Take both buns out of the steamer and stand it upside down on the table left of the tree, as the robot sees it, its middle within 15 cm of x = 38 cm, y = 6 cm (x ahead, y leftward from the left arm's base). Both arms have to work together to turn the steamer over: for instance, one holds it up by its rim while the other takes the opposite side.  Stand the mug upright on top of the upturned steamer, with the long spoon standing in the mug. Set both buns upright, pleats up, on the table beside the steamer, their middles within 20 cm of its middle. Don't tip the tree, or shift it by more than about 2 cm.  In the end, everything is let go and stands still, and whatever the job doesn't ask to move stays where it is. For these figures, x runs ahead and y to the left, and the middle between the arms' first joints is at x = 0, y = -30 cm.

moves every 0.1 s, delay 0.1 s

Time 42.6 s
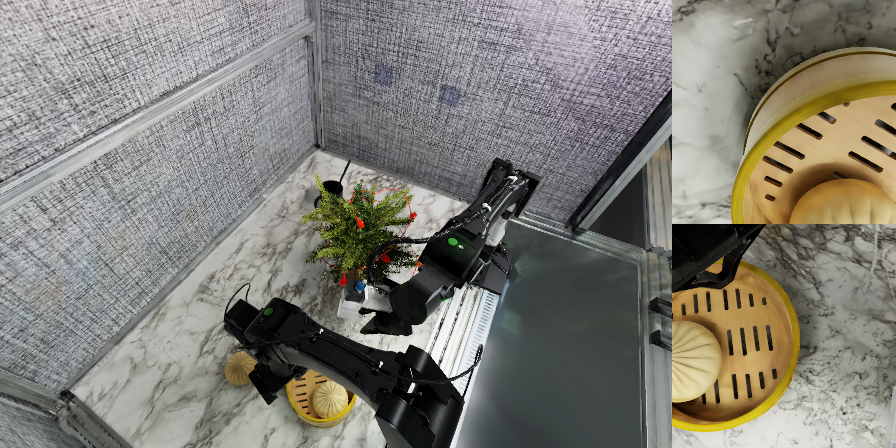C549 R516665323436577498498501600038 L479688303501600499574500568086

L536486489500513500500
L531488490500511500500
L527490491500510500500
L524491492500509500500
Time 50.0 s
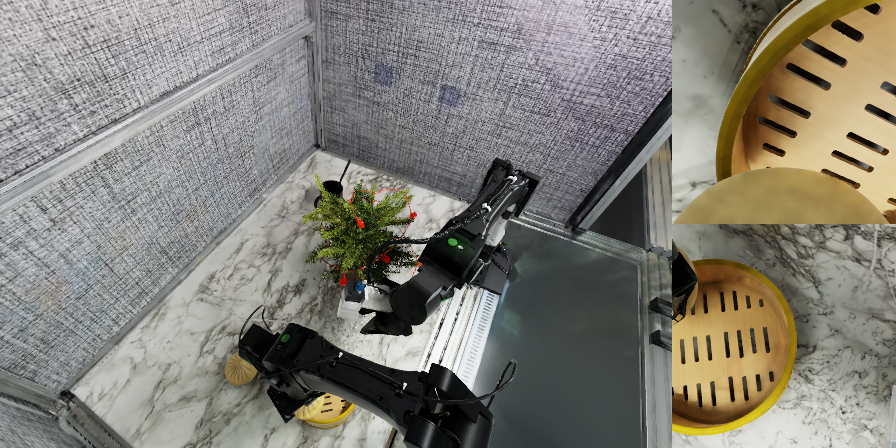C549 R516665323436577498498501600038 L485693294501600499577500563068

R489518492501508501500 L456504493500490501500
R485522491501511503500 L456505492500490500500
R482519491500513505500 L456505491500489500500
R481515492499514507500 L458505491500489500500
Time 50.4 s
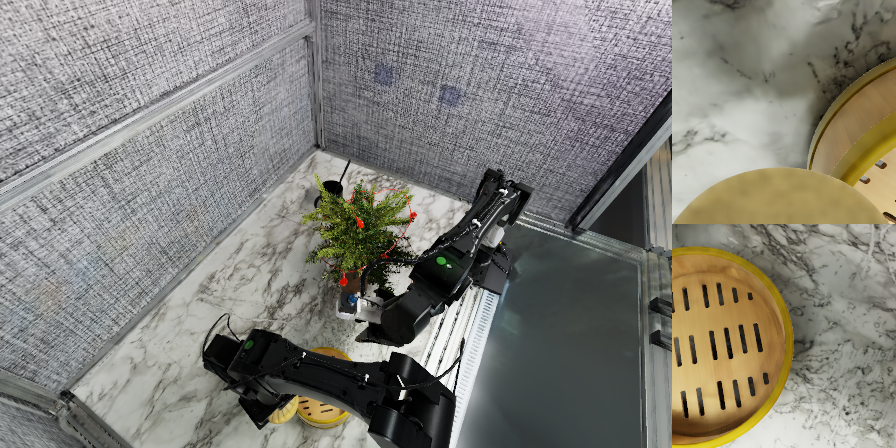C549 R514674322438579505505498600038 L471693292500600500570500572068

R479516496499515508500 L459506490500488499500
R477518499499516508500 L460506490499487499500
R478518502499516508500 L461507490499487499500
R478518505499515508500 L462510489499486498500
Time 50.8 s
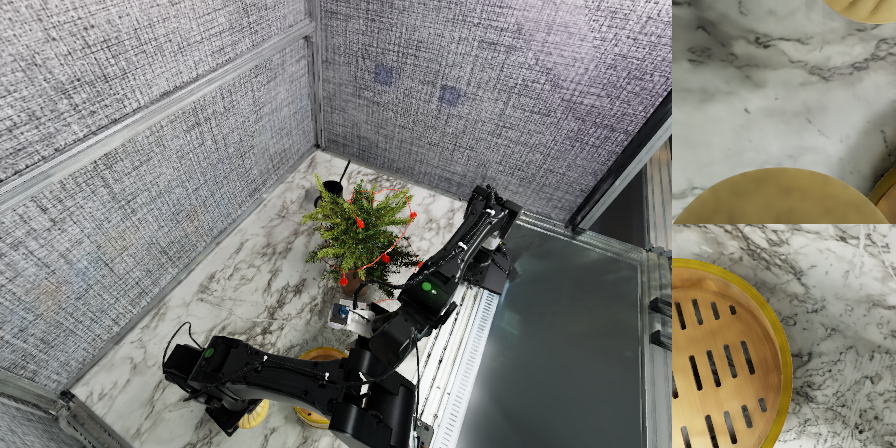C549 R510682321437577513516497599038 L458692290498600500562501578068

R479518507499514508500 L463512487499486497500
R480514507499513507500 L466513488499487496500
R479518510500512507500 L474525489499489496500
R479519511500511506500 L481535491499491496500
